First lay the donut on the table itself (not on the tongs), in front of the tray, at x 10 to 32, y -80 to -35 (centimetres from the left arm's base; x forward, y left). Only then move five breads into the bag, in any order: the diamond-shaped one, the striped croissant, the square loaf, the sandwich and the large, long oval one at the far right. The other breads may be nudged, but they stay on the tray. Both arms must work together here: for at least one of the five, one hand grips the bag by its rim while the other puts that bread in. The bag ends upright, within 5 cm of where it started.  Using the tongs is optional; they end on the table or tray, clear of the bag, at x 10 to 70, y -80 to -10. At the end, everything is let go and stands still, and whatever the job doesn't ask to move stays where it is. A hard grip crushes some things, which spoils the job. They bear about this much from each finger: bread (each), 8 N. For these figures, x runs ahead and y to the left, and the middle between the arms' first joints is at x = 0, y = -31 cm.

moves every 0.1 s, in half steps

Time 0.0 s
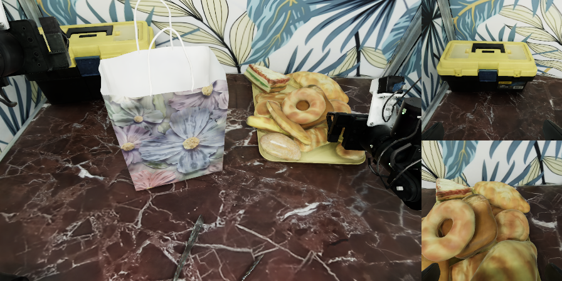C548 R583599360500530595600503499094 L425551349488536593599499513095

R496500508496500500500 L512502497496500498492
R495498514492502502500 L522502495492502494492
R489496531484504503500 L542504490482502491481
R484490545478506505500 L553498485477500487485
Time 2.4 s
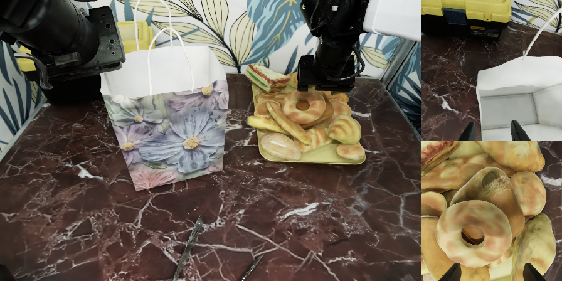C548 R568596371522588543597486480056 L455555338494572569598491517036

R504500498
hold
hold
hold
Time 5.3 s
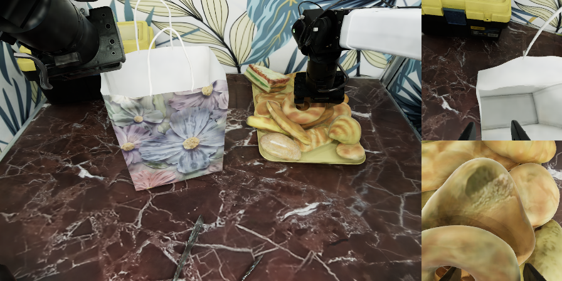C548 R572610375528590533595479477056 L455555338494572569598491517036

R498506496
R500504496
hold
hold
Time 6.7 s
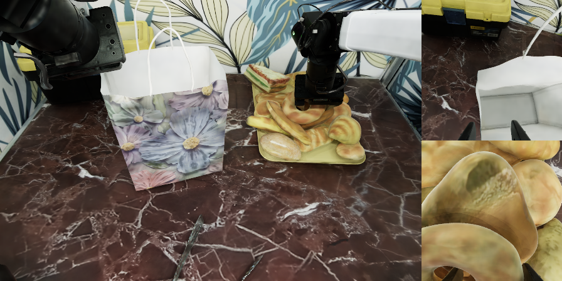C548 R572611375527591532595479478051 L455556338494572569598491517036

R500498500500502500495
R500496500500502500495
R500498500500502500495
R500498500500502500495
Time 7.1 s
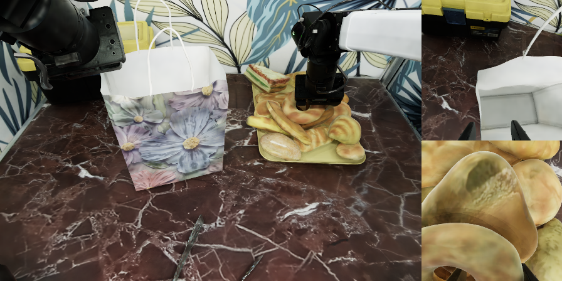C548 R572611375527591531595479477046 L455556338494572569598491517036

R500498502500500500495
R500498502500500500495
R500496502500500500495
R500498502500500500495
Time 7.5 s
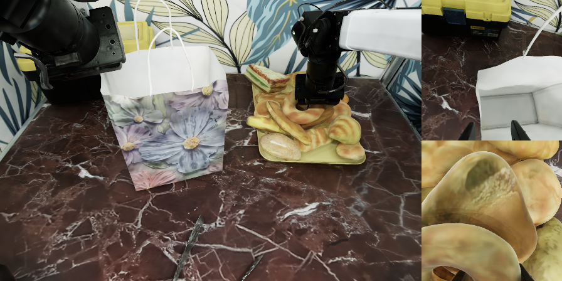C548 R572611375527591531595479477038 L455556338494572569598491517036

R500500502500500500495
R500502500500500500495
R500502500500500500495
R500502500500500500495
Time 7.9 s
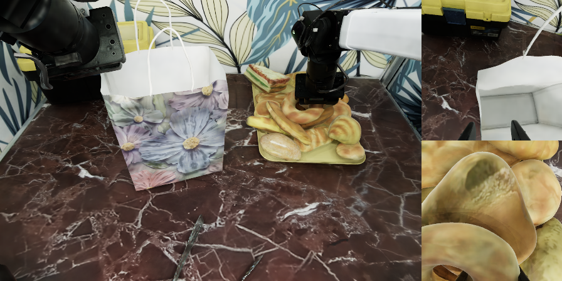C548 R572611375527591531595479477033 L455556338494572569598491517036

R500502500500500500495
R500500500500500500495
R500502500500500500495
R500502500500500500495
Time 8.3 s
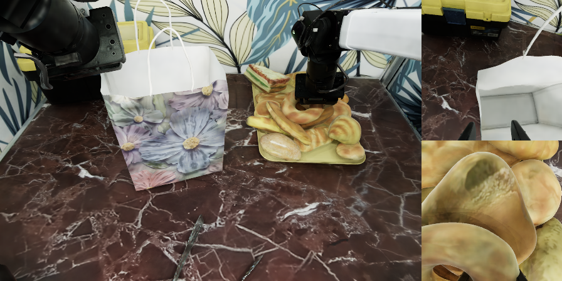C548 R572611375527591531595479477030 L455556338494572569598491517036

R500500500500500500495
R500500500500500500509
hold
R496488498502500500500
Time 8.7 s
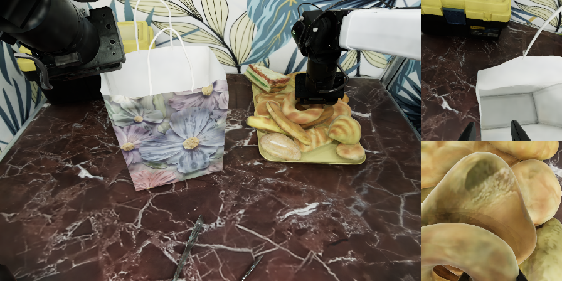C548 R572611375527591531595479477030 L455556338494572569598491517036

R494476494504498500500
R490458490508496502500
R487440487512496501500
R487426483516496503500
R483416479518494503500
R483432483514496503500
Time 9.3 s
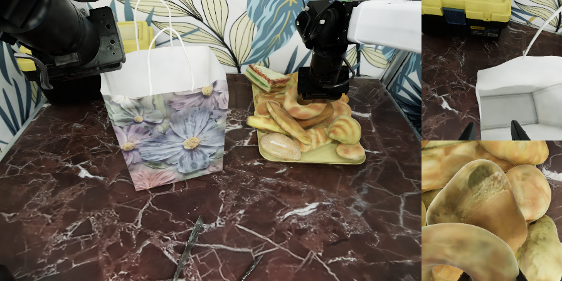C548 R571604374526590536596482477030 L455556338494572569598491517036

R487454489510496502500
R494474490
R496480490
R496480490
R496480490
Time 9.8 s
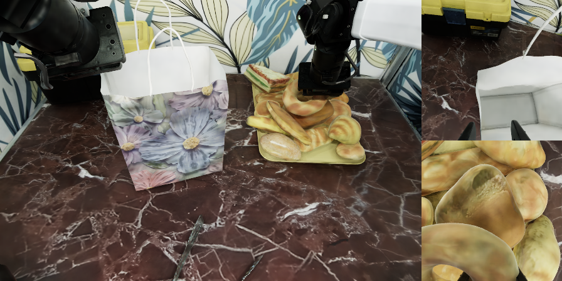C548 R571602373525589538596482477030 L455556338494572569598491517036

R496480492
R496480494
R498488498
hold
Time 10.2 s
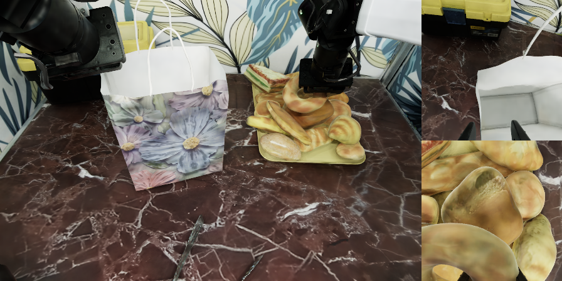C548 R570599373525588540596483478030 L455556338494572569598491517036

R502504500
R502506500
R502504500
R502504500
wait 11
R503502484496496502500 L496506502498498500500
R505500468492494506500 L490512504496496502500
R509500432488486511500 L482522509492494504500
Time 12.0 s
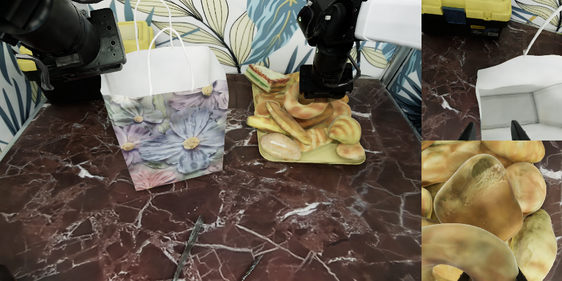C548 R570602369525590536596481480030 L455556338494572569598492517036

R506486408487478517500 L476530511490490506500
R507490384485470519500 L475534513488490507500
R502502376483466521500 L476534511488490507500
R498534370479462521500 L480530509490492506500
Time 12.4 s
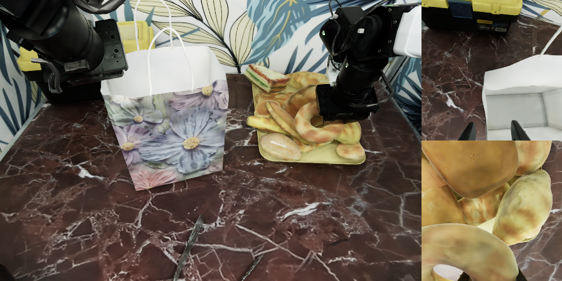C548 R573604348516595528599485493030 L453561340489575565598496522036

R494554372477460521500 L484526507490494506500
R493566384481460523500 L486522507492494506500
R491566396483462523500 L486522507492494506500
R488560424487468523500 L484520507492494504500
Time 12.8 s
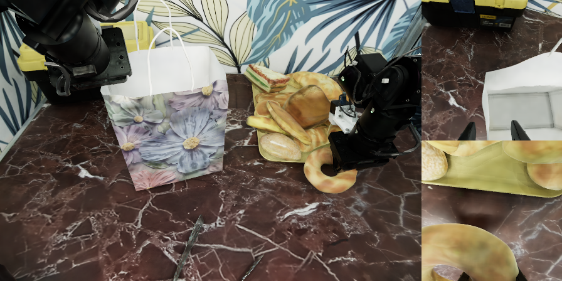C548 R574615328507599516599492510030 L452564341486577562597499523036

R488554449489476521500 L482520507492494504500
R485548479489484517500 L484520507492494504500
R486544497487490513500 L486522507492494506500
R484542507484494509500 L488520505492494506500
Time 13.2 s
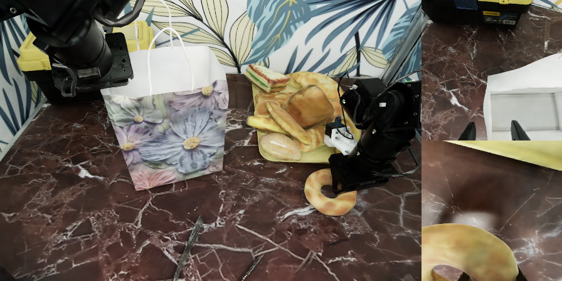C548 R574625320501600506598498519030 L451567342484579559597502524036

R488542507482496509500 L486518505494494504500
R488528509488498509500 L484510503496494504500
R489516515492500508500 L484504501498494502500
R489504517498500508500 L486502501
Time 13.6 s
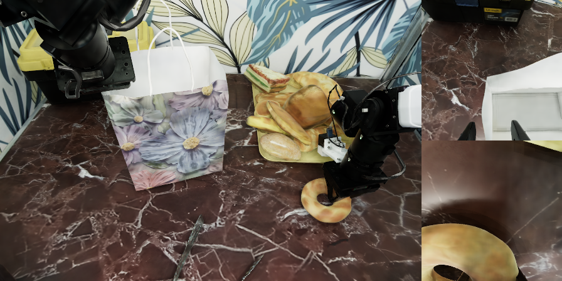C548 R574631319502600498598499520030 L451569343483579558597503525036

R489500515500500508500 L488502501
R489496513500500508500 L488502501
R488496511500500508500 L488502501
R488496511500500508500 L488502501
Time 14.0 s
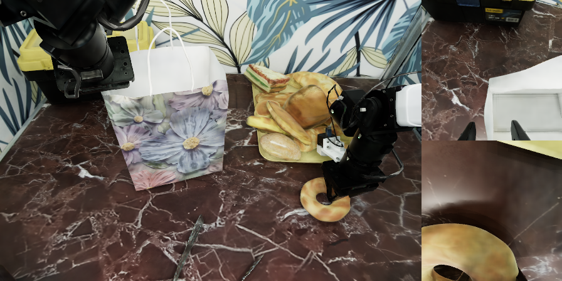C548 R574631319502600498598499520030 L451569343482579558597503525036

R490496508500500508500 L492502498
R492496506500500506500 L494502498
R494498504 L496502496
L496502498
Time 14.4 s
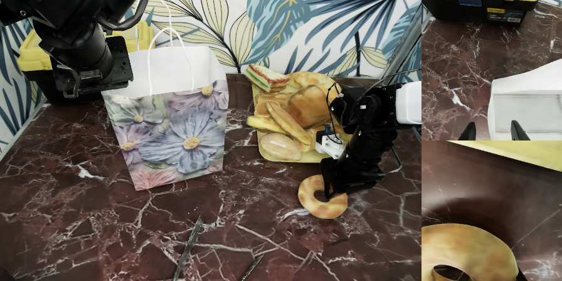C548 R572630321499600498598502520030 L450569343482580558596503527036

L496502498
hold
hold
hold
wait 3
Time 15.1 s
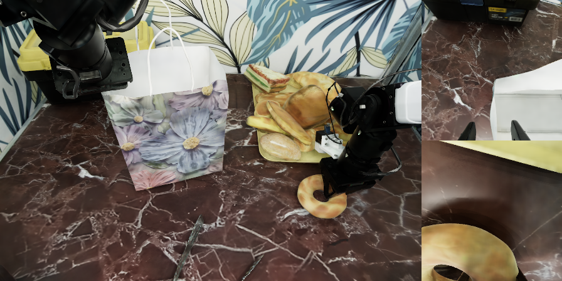C548 R572630321498600498598502520030 L450569342481580557596504527036

R502500498498500500520 L500498500500502500464
R502500498498500500520 L500498500500502500464
R502500498498500500513 L502498500500502500486
hold
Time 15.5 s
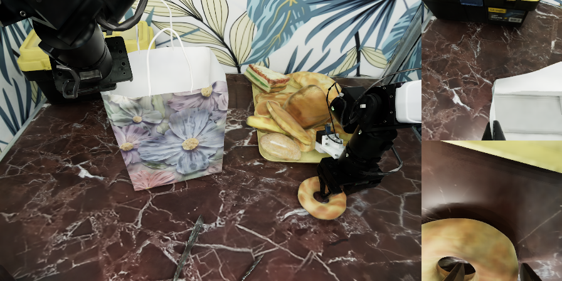C548 R572630321498600498598502520050 L450569343481580557596503527002

hold
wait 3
R500486500508500502500 L500488500
R498470502514500501500 L500474502498506500498
R498448502524500503500 L502456508498512506498
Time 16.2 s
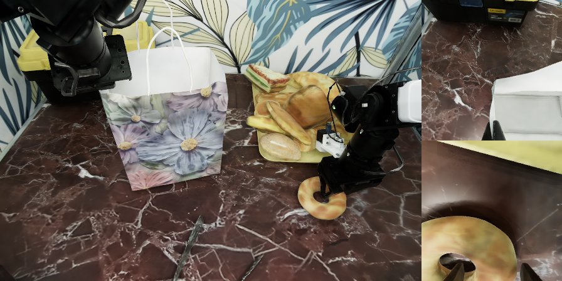C548 R572628321498600501598502520050 L449567343481580557597505525002

R498430500532500505500 L505442514496518508498
R496436500534494504500 L513432523497528514498
R492448502532486503500 L517428529495538518498
R483460517538470500500 L526430535495550528498
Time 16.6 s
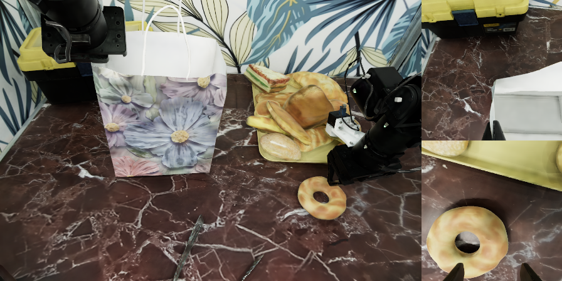C548 R572617323495598518597500523050 L450556348481579559598515512002

R473462529544454498500 L534430538494558536498
R460454544558440495495 L548434540496564546498
R452444554566432493495 L558436541500568552498
R447438557570428491495 L570448535507568560498
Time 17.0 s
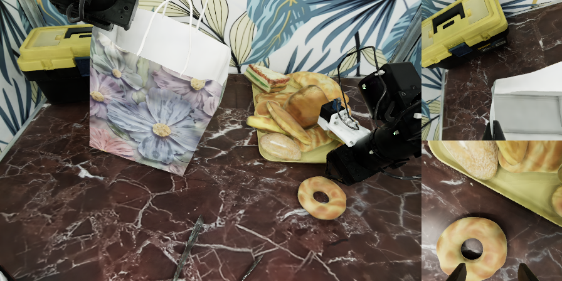C548 R567611328490592538587490548046 L457546356482575563591537482002

R443432557574426489495 L579452530513568563498
R438428551575426486495 L589464524523562567498
R436422545577426486495 L597468523531556565498
R432414539579428484495 L595482518539542558498
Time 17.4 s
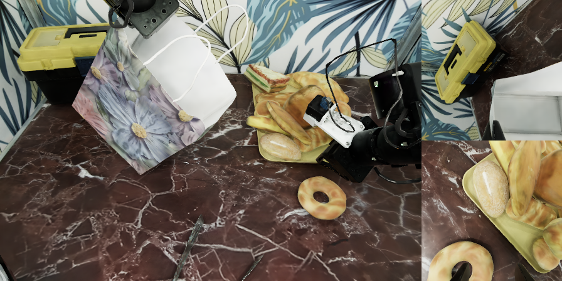C548 R559602334478578558565467569040 L471543359480566573561567457002

R430410535581430484495 L589492512542532550498
R427406525583430482495 L572498507542520538498
R427404519583432482495 L560486501543514524498
R426400509587434482495 L546484502541506512498
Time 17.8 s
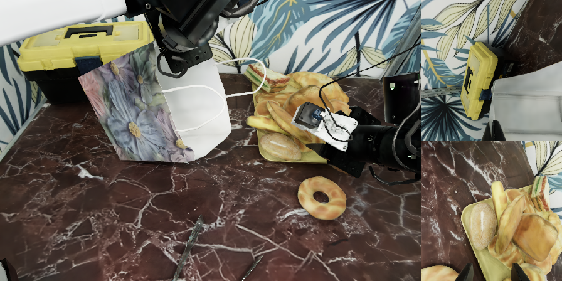C548 R550593337464562569539443572034 L483549359476552582533584457002

R424396502589436482495 L538484500536502506498
R426394491591438482495 L532480499530500499498
R425390485591440482495 L526476499526500493498
R429390479593442482495 L520472499522498489498
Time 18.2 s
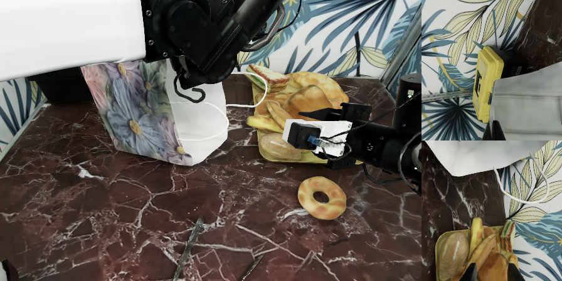C548 R538579336444538574509414551026 L488552358473540588521591465002

R431394471593446482495 L518472499519498487498
R438406469583454486495 L518472497517500485498
R446414468576460488500 L516478497515500487498
R463428474560470495500 L514478495513500485498
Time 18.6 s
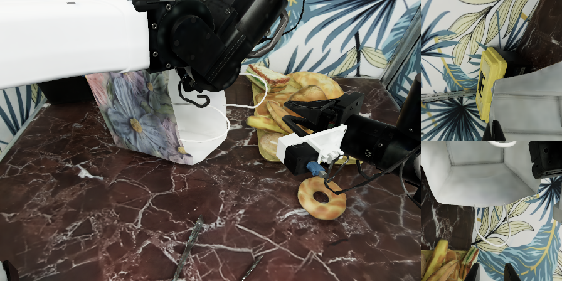C548 R528569332431521569491403521021 L488553358473537589520593468002

R473442479546478498500 L514472495511500483498
R483458483532486503500 L514472495511500483498
R489468486524492503500 L512472495511500483498
R491474488518494505500 L512472495511500483498
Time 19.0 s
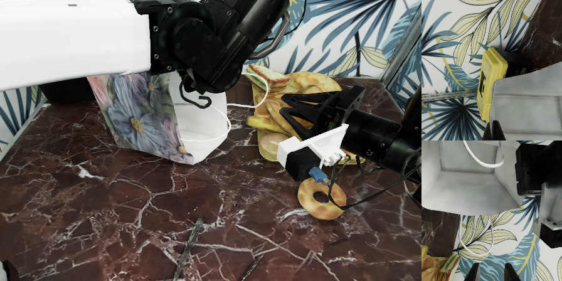C548 R526564331427515566488401509021 L489552358473536589520593469002

R493478488514496505500 L510474498509500484498
R494480490512496505500 L504478498507500486498
R496482490510498506500 L500482498506500490498
R496482492510498506500 L500488500504500494498
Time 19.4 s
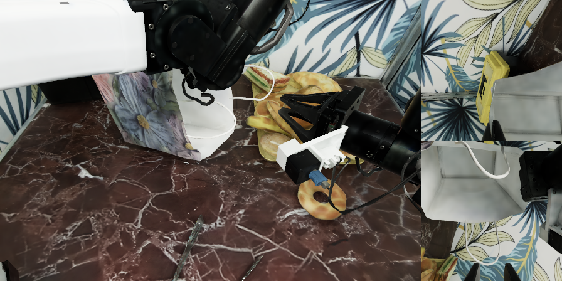C548 R525564330426513566488401506021 L490549358475534591526593472002

R498482494508500506500
R500486498506500504500 L502504500
R502492502 L502506500
R502498502 L502506500
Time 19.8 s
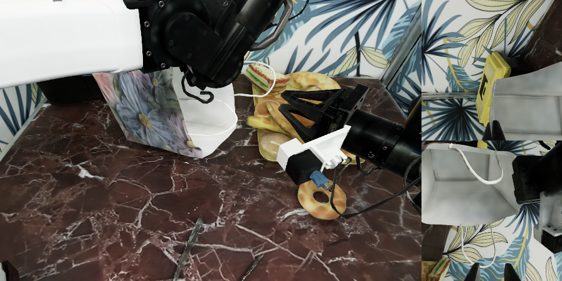C548 R525561329425509566490401502021 L490548358476533591527592473002

L502506500
R502504502 L500506500
R502504502 L500506500
L500506500
L500506500
L500506500
L500506500
L500506500
L500506500
L500506500
L500506500
L500506500
L500504500
hold
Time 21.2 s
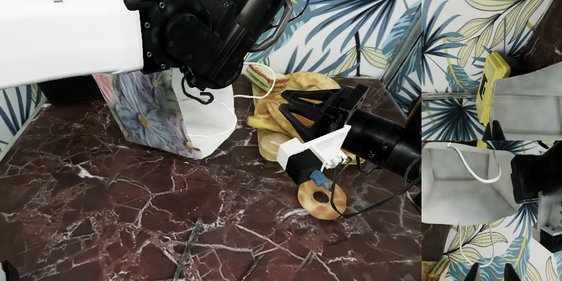C548 R525561329425509566491400502021 L490549357475534591527593473002

hold
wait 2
R486506507496498498500
R475510513492494496500
R449516526488490495500
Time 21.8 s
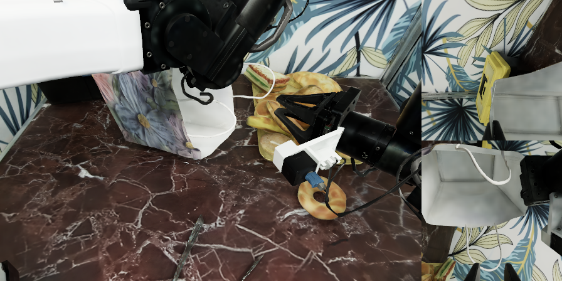C548 R523566330424514564488401507021 L490549357475534591526593473002

R430506535488486495500
R422492538492484496500
R428486535494486498500
R434482505500484500500
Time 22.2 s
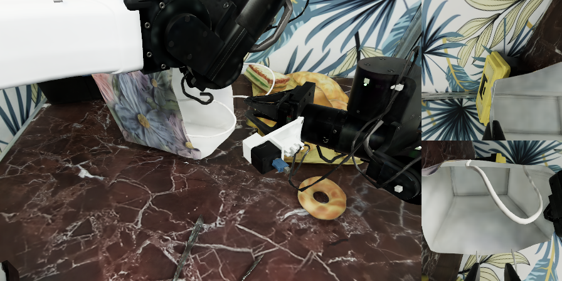C548 R511571335420523555483403515021 L490549357475534591526593473002

R437478477502480502500
R423478442504472504500
R410476426504468504500
R404476416504464504500
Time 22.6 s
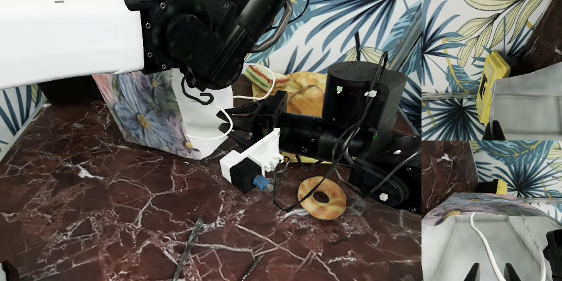C548 R498571324412524542480403514021 L490549357475534591526593473002

R408474420504466504500
R431474443504476504500
R450474462504482504500
R488474505504500504500
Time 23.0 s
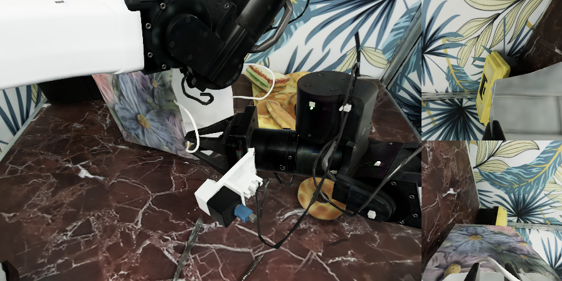C548 R488571314407524529478403511021 L490549357475534591526593473002

R518476535504510504500
R547478570504524504500
R570478595504532504500
R579480606504536502500
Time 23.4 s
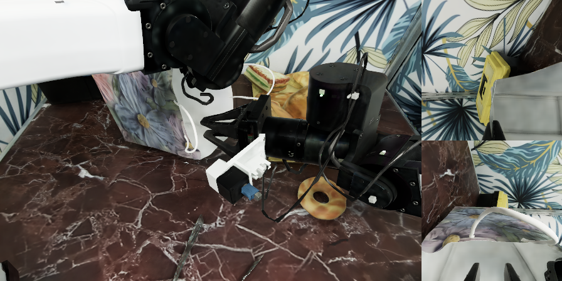C548 R496572325412525540479403514021 L490549357475534591526593473002

R581482606504536502500
R577482607504534500500
R575484611502534500500
R571486615502532500500
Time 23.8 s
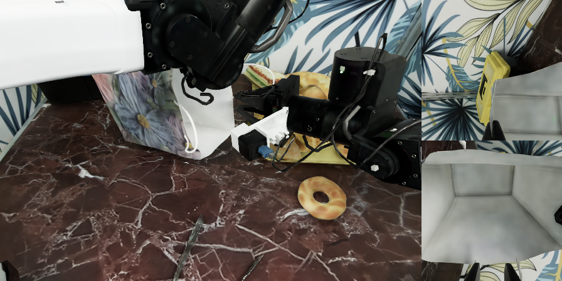C548 R509572341421526555481403518021 L490549357475534591526593473002

R572488617502530500500
R559488607502526500500
R551486596502522500500
R537476556506514502500
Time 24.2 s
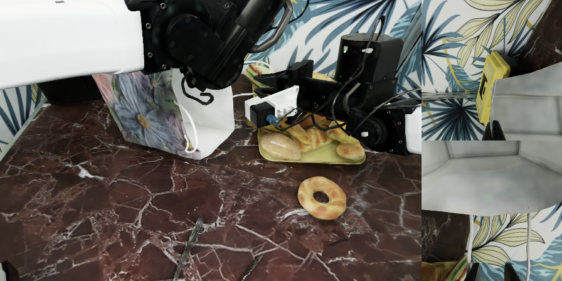C548 R521575359431529567483404524021 L490549357475534591526593473002

R531472525508510502500
R535466482510508502500
R542460454514508503500
R547460438514508503500
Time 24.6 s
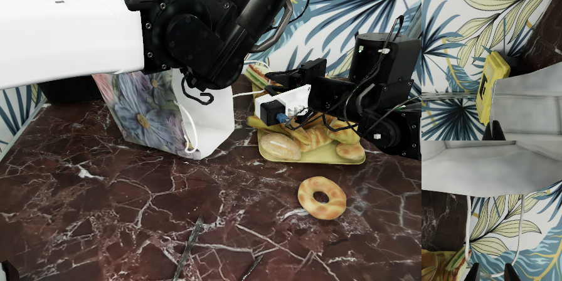C548 R527572357434526570485404522021 L490549357475534591526593473002

R545464440514508503500
R541486468506516506500 L496494502498500496498
R537508486496524506500 L492488504496500494498
R538532508484538511508 L484478507493498488498
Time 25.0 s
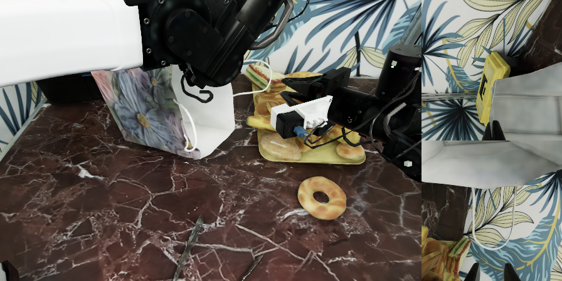C548 R533571351438524575489403522022 L490548357476535591526592472002

R543542522479552517508 L478472509491498484498
R543552526475562521510 L465470514485496479498
R541558528473568525506 L455470514481494475498
R539566528473574527505 L445470513476492467498
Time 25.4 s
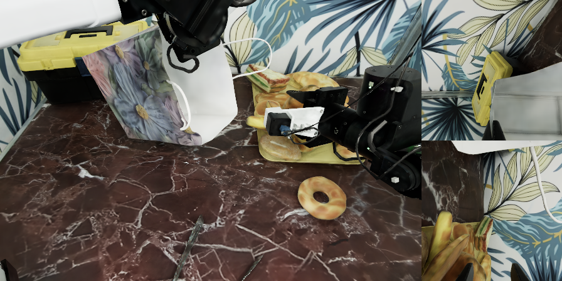C548 R538583353457534584504408539034 L485540360478541589537587469002

R539566524475578529500 L438476509472490463498
R537566518481580529500 L426494503466482456498
R537566512485582529500 L416508498462476448498
R534560508491578526500 L411530484459466440498
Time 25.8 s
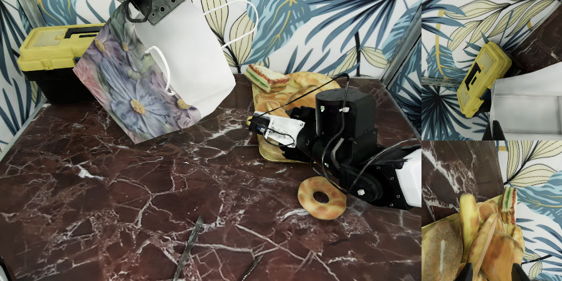C548 R542598355484545588527416548035 L471535363480555581560572465002

R532550505495572524500 L413544472461458436498
R526526507503560520500 L422560458467450433498
R520506509509548518500 L430564449473446431498
R513486513513532513500 L437564439483440431498
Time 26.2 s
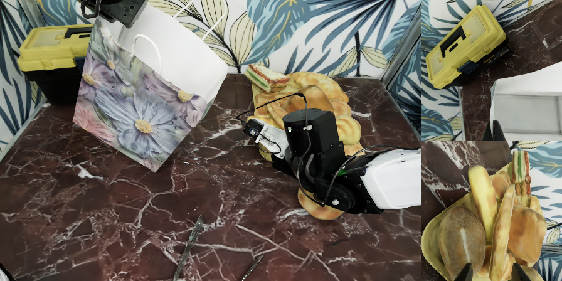C548 R547608353503549587543421543035 L457545359480573566585546474002

R509478516512520509500 L441558433491436430498
R503474516510512506500 L455552436501436436498
R499474516510508504500 L467554445505436442498
R497474514510506504500 L480552461510444449498
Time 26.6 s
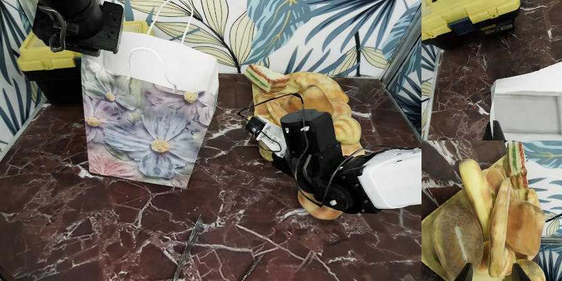C548 R548608353507548588547421539035 L449557348481580557597523500002

R495478514508506504500 L487552473512448455498
R495480512508504504500 L491546482514458463498
R494486508506502502500 L493540486515464469498
R498492504 L498532492511476477498
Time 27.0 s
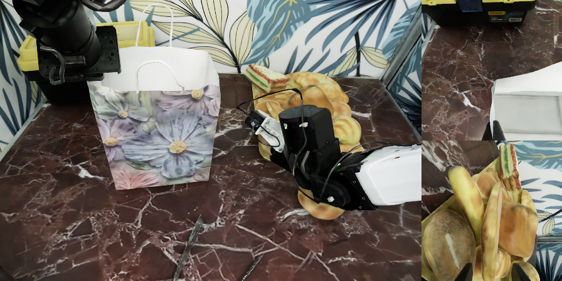C548 R548605355509545589549420535035 L447565343481581556598508520002

L498524496507484486498
L496516498506488490498
L496514498504492494498
L494510494504494496498
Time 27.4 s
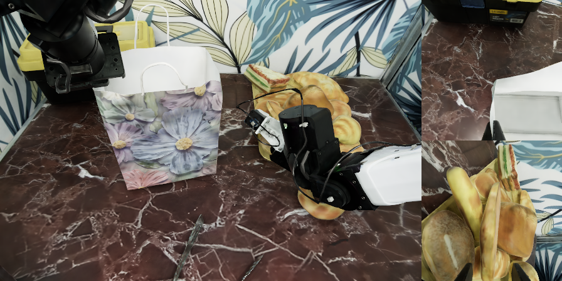C548 R548605355509544589549420535035 L447568344482580557597504525002

L494506494
L492504492
L492502492
L492502492
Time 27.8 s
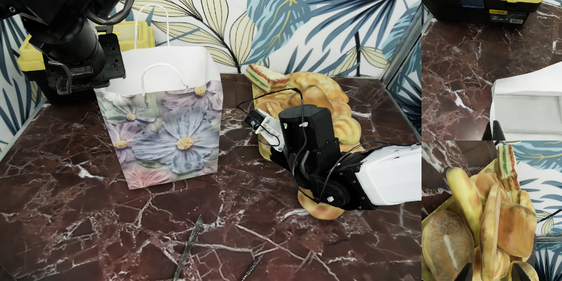C548 R548605355509544589549420535035 L447568344482580557597503526002

L492502492
L492502492
L494500494
L494498496
